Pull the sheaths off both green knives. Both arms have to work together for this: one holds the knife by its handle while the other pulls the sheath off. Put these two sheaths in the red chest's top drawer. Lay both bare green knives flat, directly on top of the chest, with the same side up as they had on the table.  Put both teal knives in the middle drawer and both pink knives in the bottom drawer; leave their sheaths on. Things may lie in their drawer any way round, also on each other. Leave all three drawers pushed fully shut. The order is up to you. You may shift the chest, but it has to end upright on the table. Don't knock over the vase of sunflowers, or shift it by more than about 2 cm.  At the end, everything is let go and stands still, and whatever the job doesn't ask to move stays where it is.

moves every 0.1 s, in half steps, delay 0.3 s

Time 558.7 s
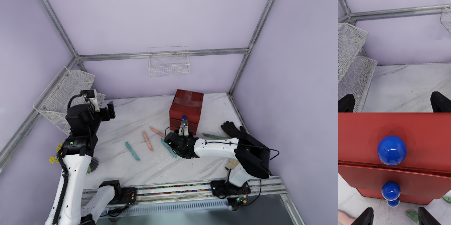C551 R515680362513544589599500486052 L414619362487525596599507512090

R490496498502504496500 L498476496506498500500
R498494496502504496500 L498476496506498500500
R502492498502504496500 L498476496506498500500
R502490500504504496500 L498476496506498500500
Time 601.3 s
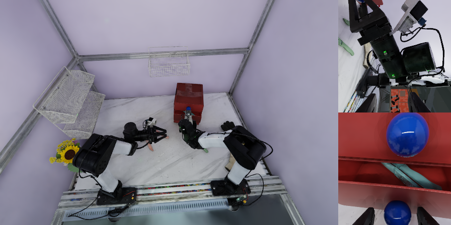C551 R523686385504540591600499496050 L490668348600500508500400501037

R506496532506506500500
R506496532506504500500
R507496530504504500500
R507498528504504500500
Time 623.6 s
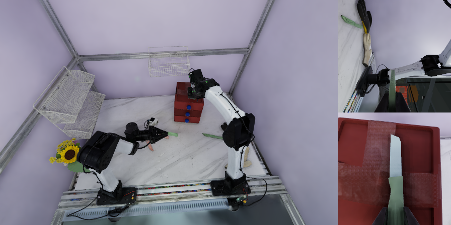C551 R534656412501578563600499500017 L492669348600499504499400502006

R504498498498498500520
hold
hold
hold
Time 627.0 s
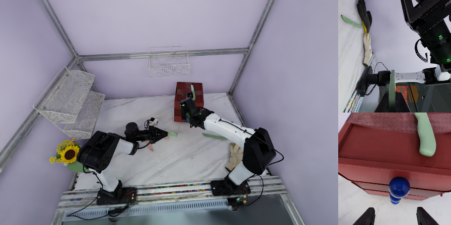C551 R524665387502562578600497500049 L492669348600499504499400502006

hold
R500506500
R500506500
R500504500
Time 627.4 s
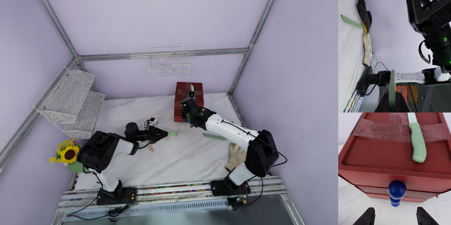C551 R524661386502559581600499498049 L492669348600499504499400502006

R500504500
R500504500
R500504500
R500504500
R500504500
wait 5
R498504508500498500500
R495506514
R495514528500496502500
R496524538
R498532546
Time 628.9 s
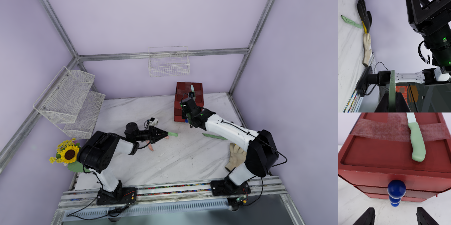C551 R525661386502558581600499497049 L492669348600499504499400502006

R500532548
R500526542500498500500
R498520536
R497514528
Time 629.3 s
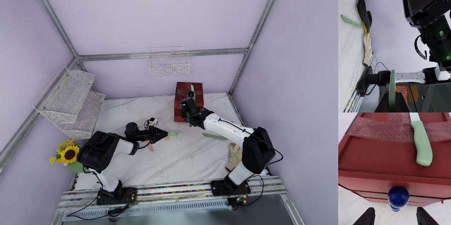C551 R524664390502559581600500498049 L492669348600499504499400502006

R499508524500498500500
R497504518
R497502514
R497498512500496502460
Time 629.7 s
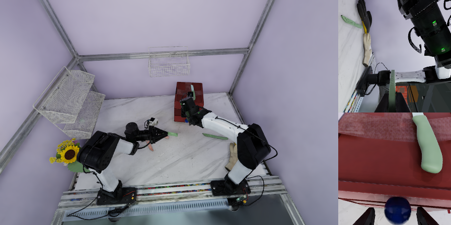C551 R525669394503559581600499497049 L492669348600499504499400502006

R497496512500496502460
R497496512500496502468
R497496512500496502471
R497494512500496502471
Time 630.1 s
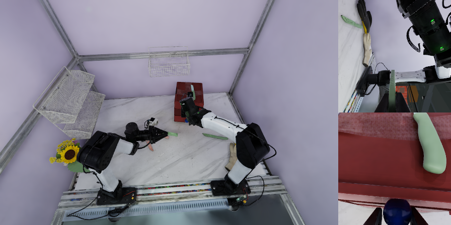C551 R525669395504559580600498497031 L492669348600499504499400502006

R497494512500498502471
R498494498502500500490
R499494484502504500490
R496496454
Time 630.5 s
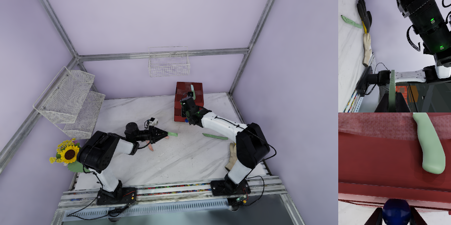C551 R525669395503560580600498497030 L492669348600499504499400502006

R497496428502506500490
R499498402502508498490
R499498390500508498490
R501498406500508498490
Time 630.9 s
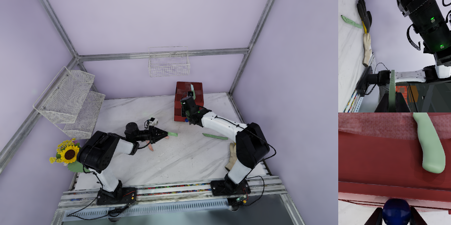C551 R525669395503560580600498498030 L492669348600499504499400502006

R503498406500508498490
R503498402500506498490
R504498410500506498490
R504498412502504498490
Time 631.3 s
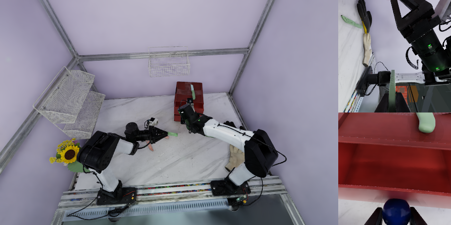C551 R523669382504559580600498497030 L492669348600499504499400502006

R500496414
R500496420502500500490
R497496430
R499496448502498502490
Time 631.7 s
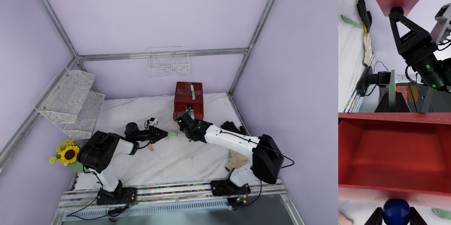C551 R522669370504559580600498496030 L492669348600499504499400502006

R498496460
R499494470
R501494476
R501494478502496502521
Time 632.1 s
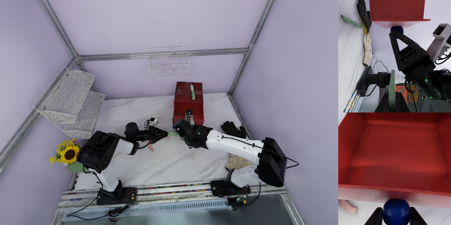C551 R521669363504559580600498496030 L492669348600499504499400502006

R501494480502496502521
R501494480502496502519
R505496482
R509500486
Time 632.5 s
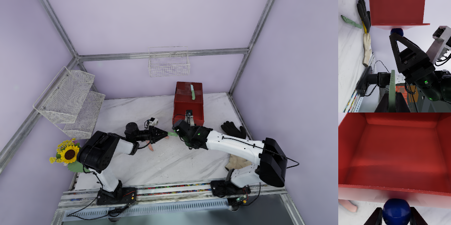C551 R521669362504559580600498496031 L492669348600499504499400502006

R508502492
R512494491498504494500
R517486489496504490500
R509460484494498492500
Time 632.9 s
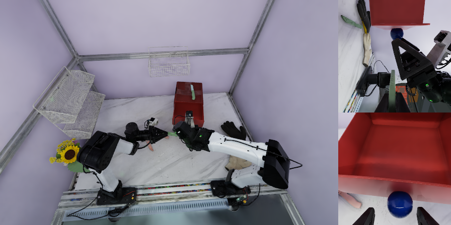C551 R520668359501559581600500499050 L492669348600499504499400502006

R499434484496494496500
R485424483496482504500
R475432479492472506500
R473460477488460503500
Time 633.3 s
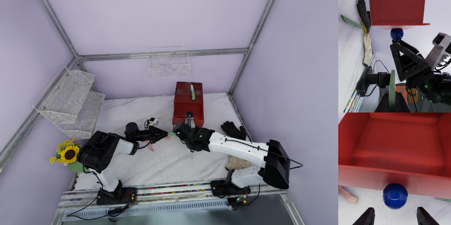C551 R521667357502561579600496500050 L492669348600499504499400502006

R469480476484452499500
R473494479484448497500
R475502481484446495500
R479506483484444495500
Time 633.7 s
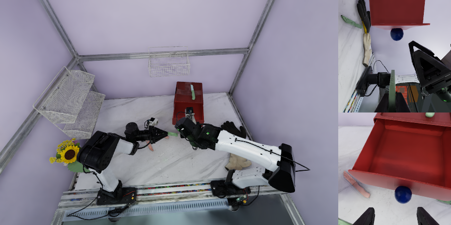C551 R517658354490563577599501512050 L492669348600499504499400501006

R477510481486442493500
R475512479486442493495
R473510477488440493495
R475510477488442493500
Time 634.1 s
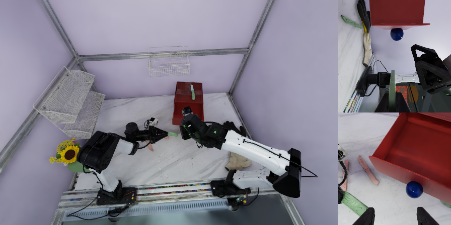C551 R515657351474569568594502535050 L492669348600499504499400501006

R479508477488442491500
R481506477488442491500
R479502477488442491500
R477498481490442492500
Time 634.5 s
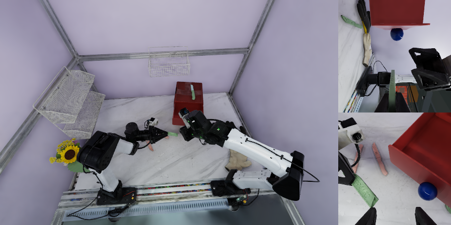C551 R513659349462573556584502554046 L492669348600499504499400501006

R477502483490442490500
R479504485490440490500
R479506485491440488500
R479504485493442488495
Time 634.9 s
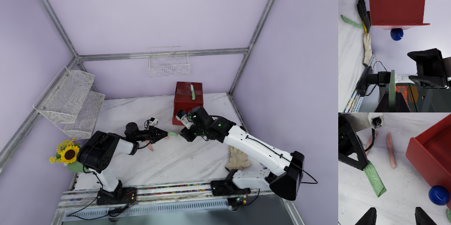C551 R512660346453579540566501575046 L492669348600499504499400501006

R481504483492442490495
R485504483494448492500
R487504485494454492500
R489502487494466496500
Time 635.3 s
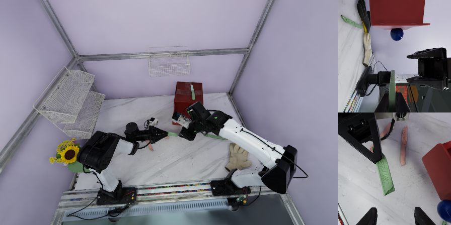C551 R510661344451583525545499589043 L492669348600499504499400501006

R490500492494478498500
R494498496494486502500
R494498498494492502500
R494496500494494504500
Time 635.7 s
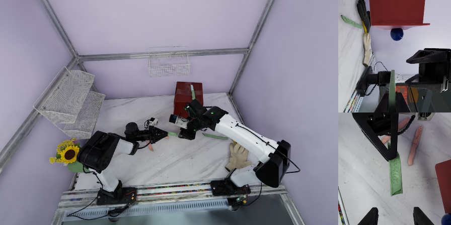C551 R508662343452586516527498596041 L492669348600499504499400501006

R492496502494496504500
R494498502496496504500
R496500500
hold
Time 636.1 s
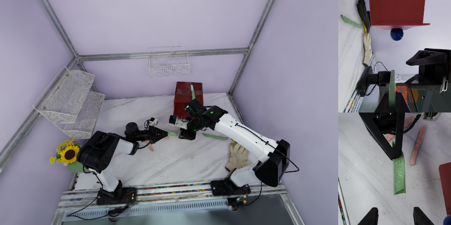C551 R508662342451586513524499597041 L492669348600499504499400501006

hold
hold
hold
hold
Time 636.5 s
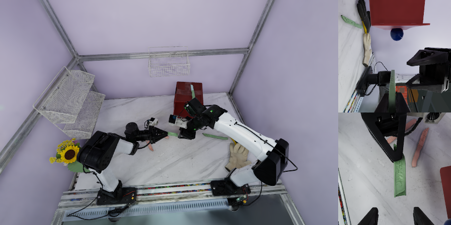C551 R508662342450586511523501597041 L492669348600499504499400501006

R496504506
R489506512502502500500
R479514517
R471518521
R465524520506502502500
R465528518
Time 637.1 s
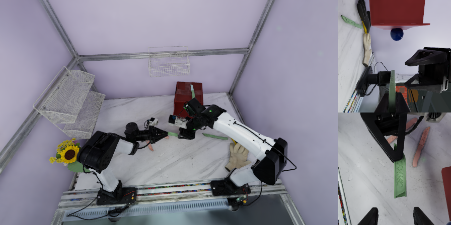C551 R507663342450586510522501597041 L492669348600499504499400501006

R469528513504502502500
R478534507
R488532503
R492528498500502496500
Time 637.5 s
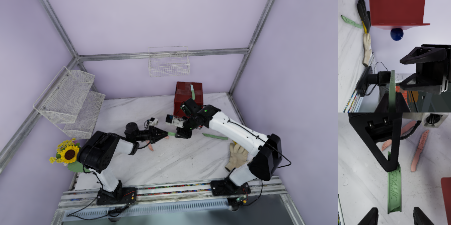C551 R504666345450586511522501597041 L492669348600499504499400501006

R494520498
R494516498
R496514498500502496460
R496512498500502496460
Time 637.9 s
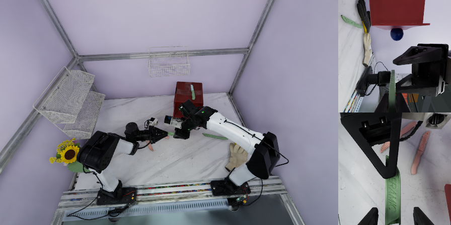C551 R502669346449585510522501598041 L492669348600499504499400501006

R498512498502502498480
R498512500502502496483
R498512500502502496483
R500510500502502496483
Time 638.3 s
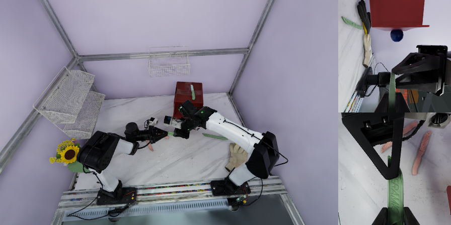C551 R501669346449585510522502598018 L492669348600499505499400501006

R502510500 L502500498500502500530
R502510500 L502500498500502500530
R502506498 L502498500500500500522
hold
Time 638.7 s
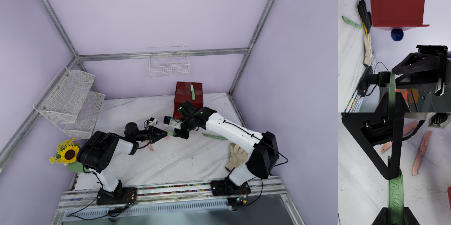C551 R501670346449586511522501597018 L491670348600499505499400501010

R500492502
R500492500
R510492494
R520490491498498504490
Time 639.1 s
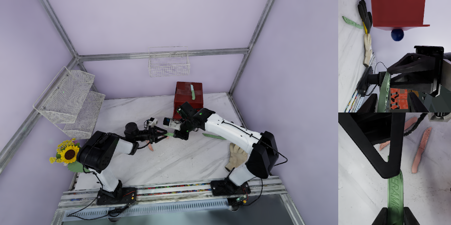C551 R501672346452587511523500597018 L491670348600499505499400501035

R543482484496496502490
R559470479494496502490
R561446485494496502490
R553432489494494502490
R528414499494492502490
R512402509496492504490
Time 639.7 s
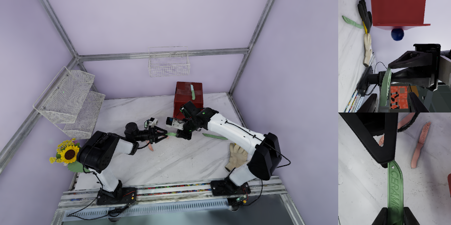C551 R506671346452587511524501597018 L492670348600499504499400501035

R504422506494492502490
R503444514492490504490
R505452524492490504490
R502448532496490508490
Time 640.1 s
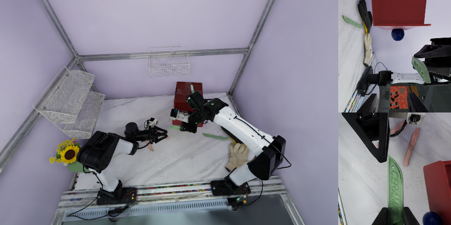C551 R510657349451586512524500597018 L492670348600499504499400502035

R512458545497488512490
R524474551499486514490
R529486553497486514490
R531498556499484514490
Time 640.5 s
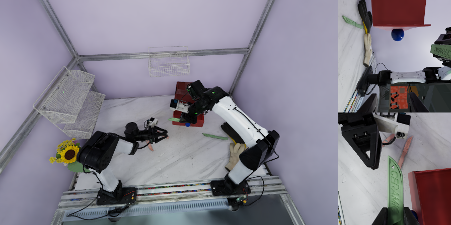C551 R509648356449585512522500597018 L492670348600499504499400502035

R530502547499482514490
R528502541499484514490
R524500533499486512490
R511494515499486512490
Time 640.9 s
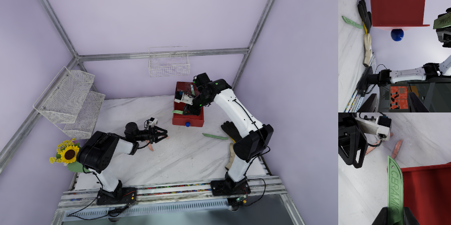C551 R514647367445583512521500598018 L492670348600499504499400502035

R508492508500488510490
R508492506500490510490
R509492512498492510490
R511496513498492510490
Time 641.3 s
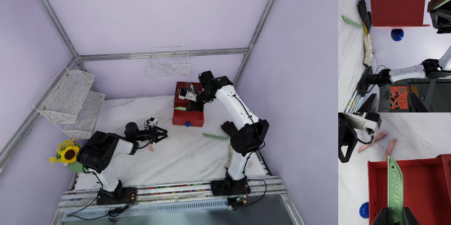C551 R519650375442581510518500598018 L492670348600499504499400502035

R510498510496492508490
R508498504496492508490
R508494504498494508490
R508494502498494508490
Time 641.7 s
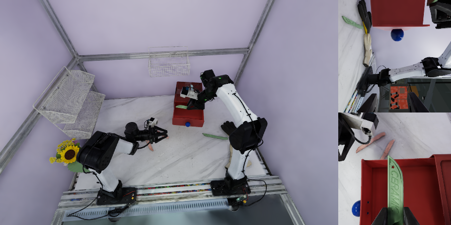C551 R521650378440579510516500599018 L492670348600499504499400502035

R506492500496494508490
R502492498496496508490
R500494494496496508490
R500494490496496508490
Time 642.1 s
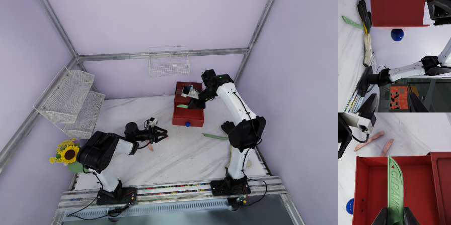C551 R522651380440579510515499599018 L492670348600499504499400502035

R500494490496496508490
R500494490496496506490
R500496492496498504490
R500498492
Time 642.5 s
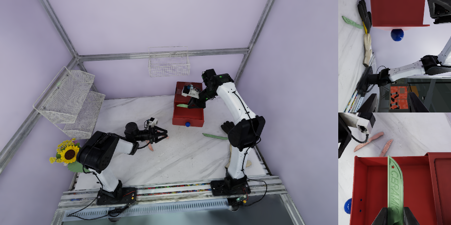C551 R522650381439578509514499599018 L492670348600499504499400502035

R500498496
hold
hold
hold
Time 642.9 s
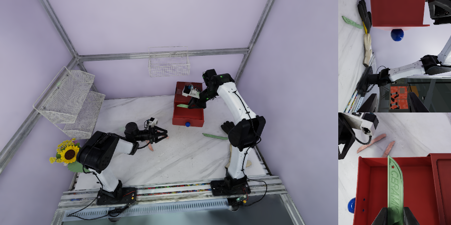C551 R522650380437577508513501599018 L492670348600499504499400502035

hold
R502508508502502496490 L502500502498498500500
R505516514502504492490 L502502502498496502500
R507538518503506482490 L504500500498494502500
R511560523503510474490 L506498498498494504500
R511586521500510466490 L506498494
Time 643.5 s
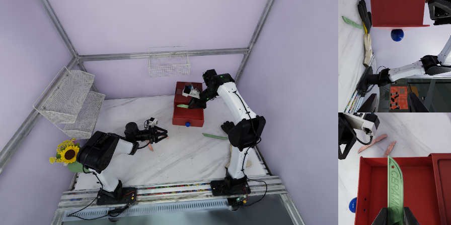C551 R522650380437577507513502599018 L492670348600499505499400502035

R509600516498510462490 L504502492500498502500
R501594512498506466490 L500508494
R498590510497504470490 L500512496
R498576508499502478490 L498512496
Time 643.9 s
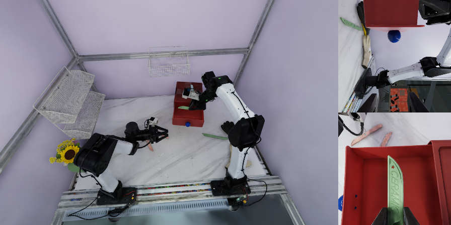C551 R524655382443581508516501599018 L493668348600500507500400502035

R498566506499502484490 L498512496
R498548502501502488490 L498512496
R500536502500502490490 L498512494
R500526502500502490519 L498512494
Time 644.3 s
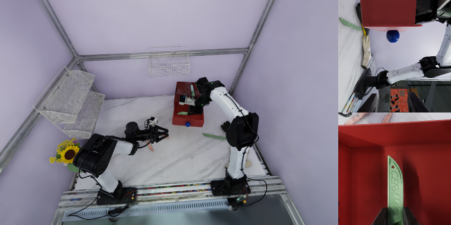C551 R524668381454588506515502599018 L493667348600500507499400501035

R498518502500502492519 L498512496
R498518500500502492517 L500506498
R498518500500502492500 L500504500
R498518500500502492500
